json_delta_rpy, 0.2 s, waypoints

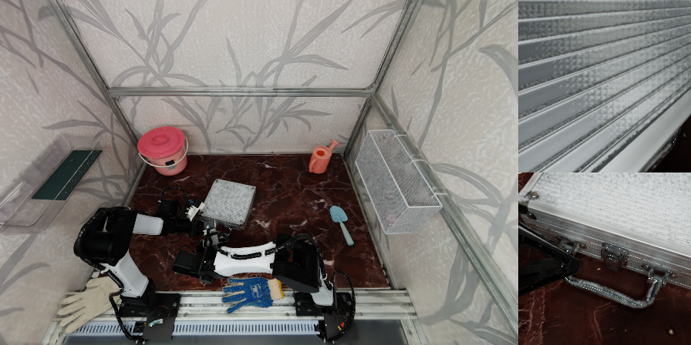R 196 86 105, 78 6 -62, 9 -100 1, 43. L 291 141 21, 21 -82 -53, -59 -54 60, 26. Camera -123 -73 886, 64 -1 -77, -1 -100 0

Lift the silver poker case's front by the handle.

{"right": {"grip": 0.44}, "left": {"position": {"x": -1.4, "y": -0.1, "z": -0.9}, "rotation": {"roll": 0.2, "pitch": 0.5, "yaw": 0.1}, "grip": 0.00}}
